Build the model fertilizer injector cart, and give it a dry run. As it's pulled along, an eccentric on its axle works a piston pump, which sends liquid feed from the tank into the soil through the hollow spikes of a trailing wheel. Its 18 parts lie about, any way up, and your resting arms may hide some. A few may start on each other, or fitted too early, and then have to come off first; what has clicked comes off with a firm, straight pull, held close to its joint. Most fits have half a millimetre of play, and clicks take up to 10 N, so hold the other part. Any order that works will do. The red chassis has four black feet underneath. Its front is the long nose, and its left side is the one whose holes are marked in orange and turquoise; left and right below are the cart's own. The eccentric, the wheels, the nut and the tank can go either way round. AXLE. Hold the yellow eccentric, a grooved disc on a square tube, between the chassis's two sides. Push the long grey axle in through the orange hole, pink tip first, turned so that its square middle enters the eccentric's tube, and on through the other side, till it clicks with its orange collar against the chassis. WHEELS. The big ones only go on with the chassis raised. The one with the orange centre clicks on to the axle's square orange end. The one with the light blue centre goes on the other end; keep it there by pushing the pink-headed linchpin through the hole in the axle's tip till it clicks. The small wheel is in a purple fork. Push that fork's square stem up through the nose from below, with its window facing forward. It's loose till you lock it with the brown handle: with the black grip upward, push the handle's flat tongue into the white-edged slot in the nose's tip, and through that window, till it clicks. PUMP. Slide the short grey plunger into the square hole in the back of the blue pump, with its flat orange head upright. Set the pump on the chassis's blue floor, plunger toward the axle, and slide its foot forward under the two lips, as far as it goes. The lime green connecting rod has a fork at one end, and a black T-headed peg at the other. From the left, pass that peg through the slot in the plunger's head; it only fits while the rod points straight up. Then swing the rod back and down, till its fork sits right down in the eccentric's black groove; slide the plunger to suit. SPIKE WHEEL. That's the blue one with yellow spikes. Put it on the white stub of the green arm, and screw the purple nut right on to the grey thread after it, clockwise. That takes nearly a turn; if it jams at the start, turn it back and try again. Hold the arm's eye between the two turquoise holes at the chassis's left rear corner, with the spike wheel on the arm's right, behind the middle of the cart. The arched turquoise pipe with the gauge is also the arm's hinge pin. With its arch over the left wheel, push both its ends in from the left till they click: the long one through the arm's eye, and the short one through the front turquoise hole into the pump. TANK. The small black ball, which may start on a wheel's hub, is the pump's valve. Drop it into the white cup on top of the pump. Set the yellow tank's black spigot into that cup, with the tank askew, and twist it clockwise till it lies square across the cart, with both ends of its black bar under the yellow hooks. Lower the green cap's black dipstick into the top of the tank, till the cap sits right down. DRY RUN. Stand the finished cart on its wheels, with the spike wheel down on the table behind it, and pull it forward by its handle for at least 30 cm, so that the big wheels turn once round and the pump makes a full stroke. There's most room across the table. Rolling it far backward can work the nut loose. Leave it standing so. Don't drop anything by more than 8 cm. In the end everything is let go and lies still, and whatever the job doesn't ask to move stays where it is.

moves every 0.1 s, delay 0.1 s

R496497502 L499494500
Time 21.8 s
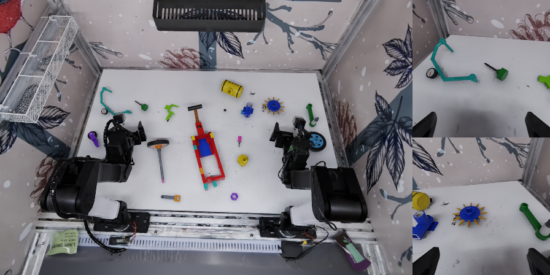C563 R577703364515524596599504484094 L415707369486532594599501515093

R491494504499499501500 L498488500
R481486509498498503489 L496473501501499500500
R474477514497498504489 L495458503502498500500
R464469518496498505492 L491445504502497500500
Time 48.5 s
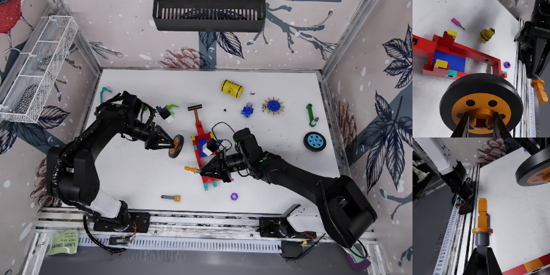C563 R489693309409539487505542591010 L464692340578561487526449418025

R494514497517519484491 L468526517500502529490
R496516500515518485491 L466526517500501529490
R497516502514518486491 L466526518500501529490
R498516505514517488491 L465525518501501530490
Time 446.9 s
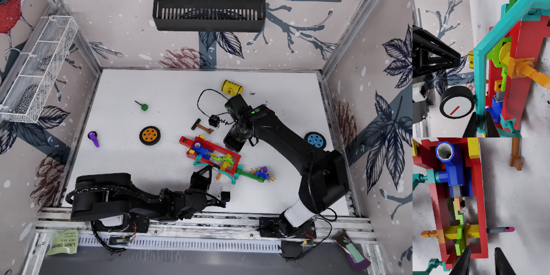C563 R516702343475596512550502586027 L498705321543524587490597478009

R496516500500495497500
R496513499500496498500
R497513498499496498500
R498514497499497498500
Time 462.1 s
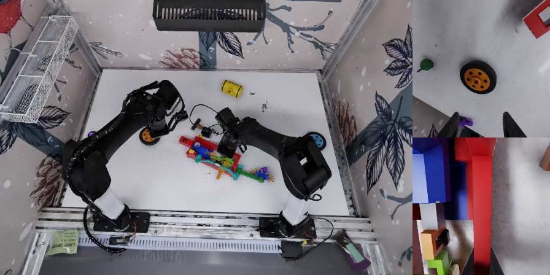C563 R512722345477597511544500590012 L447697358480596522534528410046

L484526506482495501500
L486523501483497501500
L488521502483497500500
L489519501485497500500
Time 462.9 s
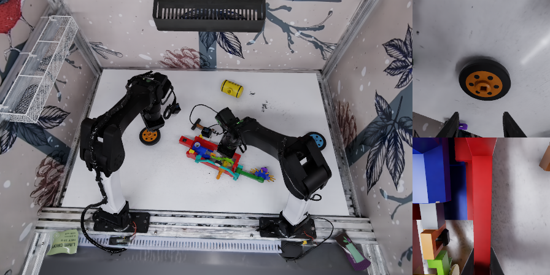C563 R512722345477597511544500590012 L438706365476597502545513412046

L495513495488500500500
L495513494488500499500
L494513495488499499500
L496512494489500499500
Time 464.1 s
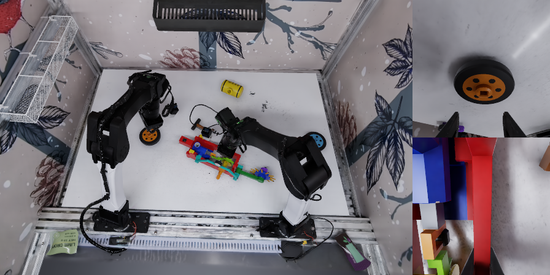C563 R512722345477597511544500590012 L436711365476597490547503412046

hold
hold
hold
hold
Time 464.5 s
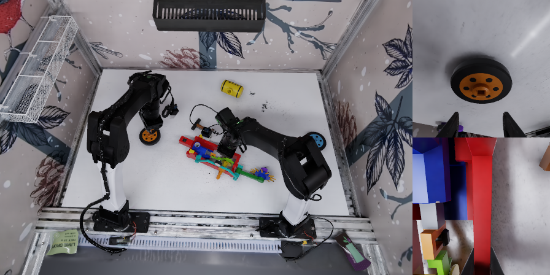C563 R512722345477597511544500590012 L436711365476597489547502412046

L498505500
L497509500499500499500
L496515499
L495519497
L496521496
L498516498
L499513501
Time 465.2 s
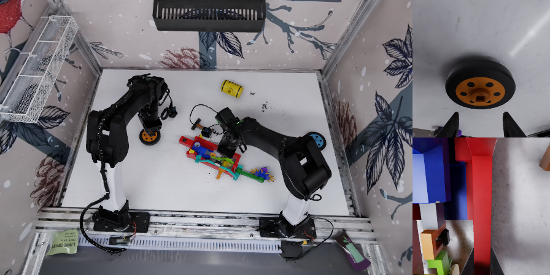C563 R512722345477597511544500590012 L435715364476596487547500412046

L498512501
L497514499
L497514498
L498512499
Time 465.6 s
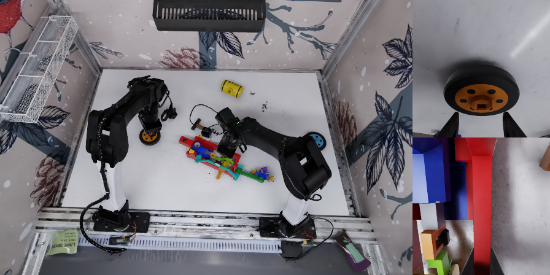C563 R512722345477597511544500590012 L434718364477596488547500412046

L499511499
L499510499
L499508498
L499506499
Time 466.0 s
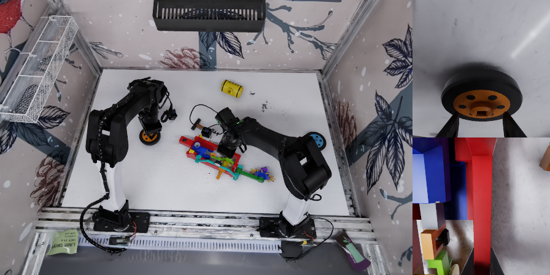C563 R512722345477597511544500590012 L434719364477597489547501412046

L499506498
L499506498
L499506498
L499504498
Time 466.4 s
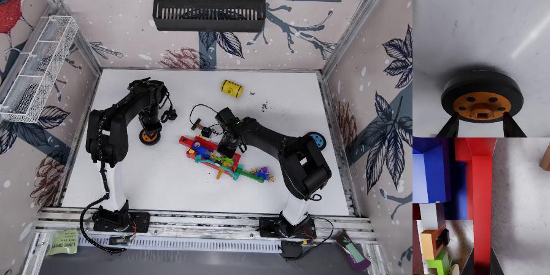C563 R512722345477597511544500590012 L434720364477597488547501412046

L499502499
hold
hold
hold
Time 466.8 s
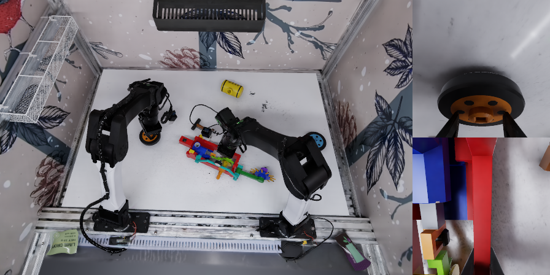C563 R512722345477597511544500590012 L434721364477597488547501412046

hold
L500499500499500500460
L500499500499500500460
L500499500499500500475
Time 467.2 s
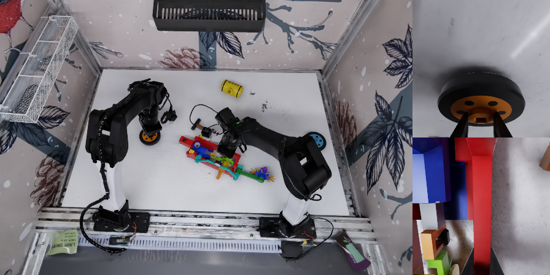C563 R512722345477597511544500590012 L434721364477597488547500412025

L500499500500500500476
L500499500500500500476
L500499500500500500476
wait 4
R501500501498500501490 L500493500
R501500501496500502490 L500487500
R500500501493500504490 L505477496502499499490
R499501501491500505490 L510470492505499497490
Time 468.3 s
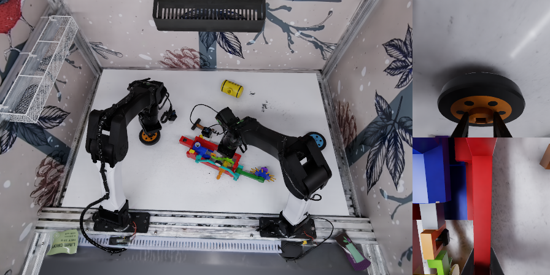C563 R513722344477597508544503590012 L434719364477597487547500412025

R496502503491499506490 L518465484510499495490
R493502504492499506490 L525459479515498493490
R492502504493499506490 L529463478517498493490
R492503504493499506490 L532467481518498492490
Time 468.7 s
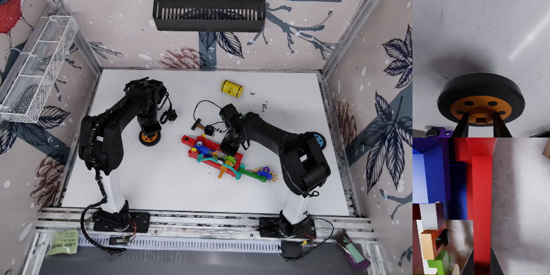C563 R514722345474597501545511589012 L438709357482598495547504412025

R492503504493499506490 L532472483519497491490
R492503504493499506490 L533472482519496490490
R492503503495499506490 L525477490516496492490
R492503503497499505490 L526476491517495491490
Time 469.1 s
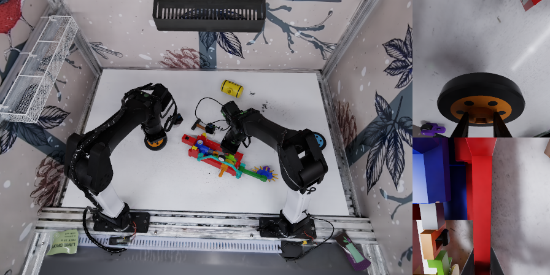C563 R514722345472596495544517588012 L446702348489599507547512412025

R492503503498499504490 L527478489518495491490
R492503503498499504490 L530476483519496490490
R492503503498499504490 L535473481521496489490
R492503503499499504490 L535474483523494488490
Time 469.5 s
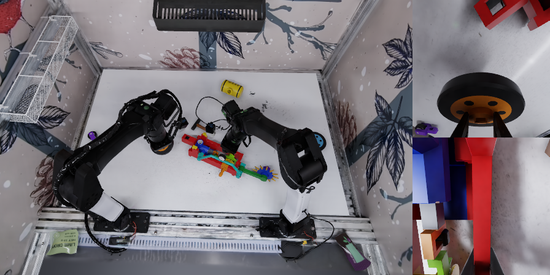C563 R514722345471595493544520588012 L454697341496598519548518414025

R493503503500500503490 L531479487522493489490
R494502503 L531484487523493489490
R494502503 L533486487524492487490
R495501502 L531487490523492487490
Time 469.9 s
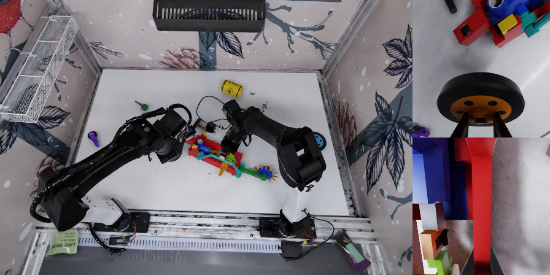C563 R513722346469595492543521587012 L463694331503594533550527418025

R497500502 L533489490524492486490
R497501501 L534491491525491484490
R498501501 L532493492524491485490
R498501501 L533495492524491483490
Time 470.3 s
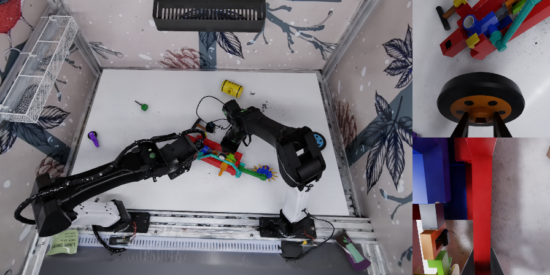C563 R513722346469595492543522587012 L471696322510588547551536422025

R498500501 L535496493525490481490
R498501501 L533497493523491481490
R498501501 L534499492523491481490
R498501501 L535502493523490480490
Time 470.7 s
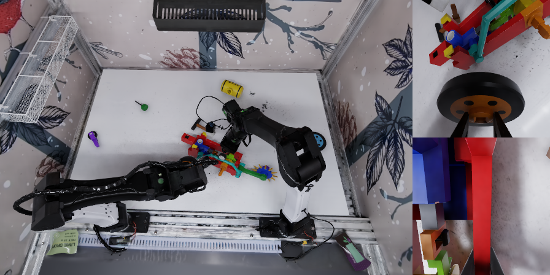C563 R513722346469595492544522587012 L479700315516578560556543429025

R498500501 L528500496519491483490
R498500501 L528501494519491482490
R498501501 L530499493520491481490
L532505488522493481490
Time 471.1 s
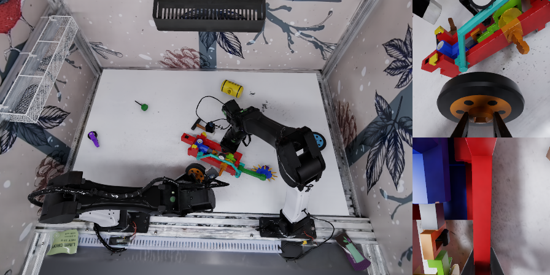C563 R513722346469595493544521587012 L487705310520568571561548437025

L531506486521494481490
L522498493517493482490
L520493497515493481490
L519491498514494482490
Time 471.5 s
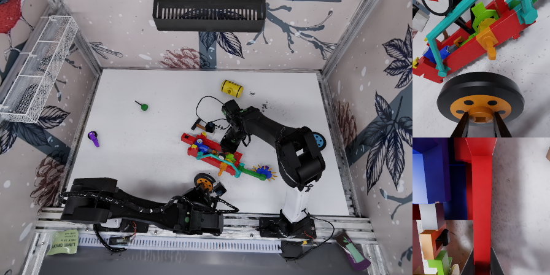C563 R513722346469595493544521587012 L493711305523557579564552444025

L518491498513495484490
L519491500511496486490
L519488503510497486490
L519486504510497486490
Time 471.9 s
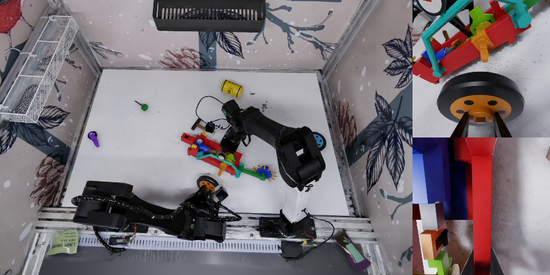C563 R513722346469595493544521587012 L496714304523551582568552448025

L517486505509498487490
L515486507508498489490
L514486509507498489490
L513487510507498491490
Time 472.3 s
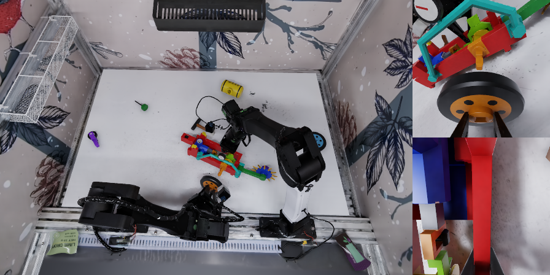C563 R513722346469595493544521587012 L499715304526549583570550449025

L512488511506498492490
L509487509506498492490
L508486506506499492490
L507486504506499492490
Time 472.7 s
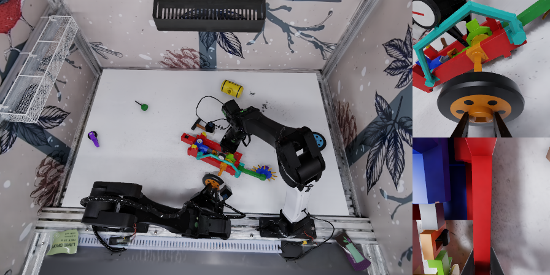C563 R513722346469595493544521587012 L501715306526548584571550449025

L505487504506498493490
L504488504505498494490
L503488504505498494490
L502489504505498494490
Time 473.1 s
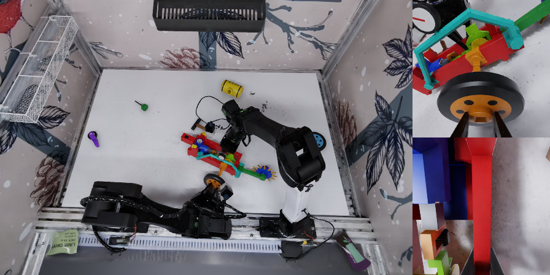C563 R513722346469595493544521587012 L502714306527546584572549450025

L501491503504498495490
L500494502503499497490
L499497501
hold
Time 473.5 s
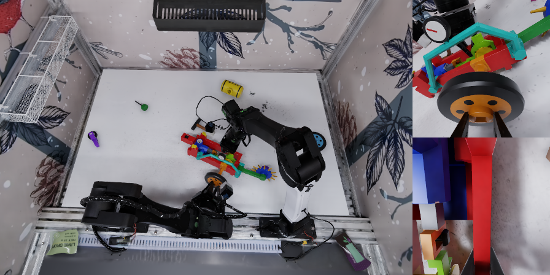C563 R513722346469595493544521587012 L502712307528542587574548453025

hold
hold
hold
L501500501500501502490
L502500502501501503490
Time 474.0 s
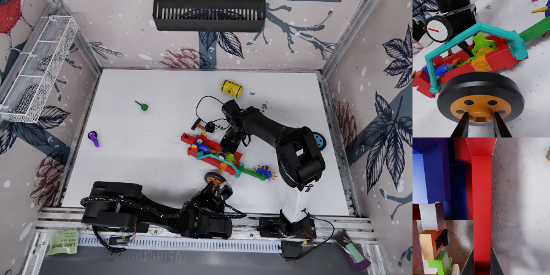C563 R513722346469595493544521587012 L502712307528541587574548453025

L503501504502502505490
L504501505503502505490
L503501505502501504490
L502502503502501503490
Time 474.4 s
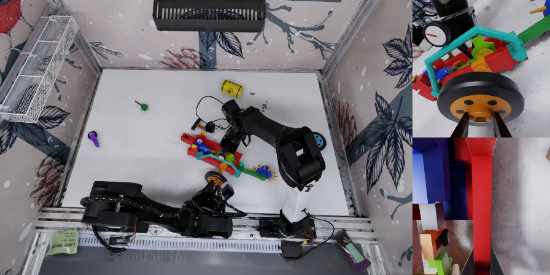C563 R513722346469595493544521587012 L503711308528540587571552453025

L502504503
L502505504
R500500500 L502506506
R499500499 L502507507
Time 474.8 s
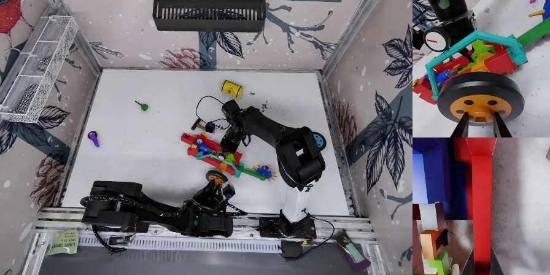C563 R513722346469595493544521587012 L504711309529539587571552453025

R499501497499499501490 L502507506
R499501496 L503508506
R499501498 L503508505
R500500500500500500490 L503508504
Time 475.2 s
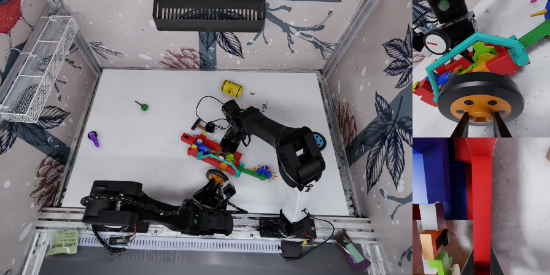C563 R513722346469595493544521587012 L504711309529539588569555453025

L503508504
L503508504
L503508504
L503508504
L503508504
L503508504
L503508504
L503508504
L503508504
L503508504
L503508504
L503508504
L503507504
L502507502
L500507499499499501490
L499506497
L497506495500500502490
L496506493
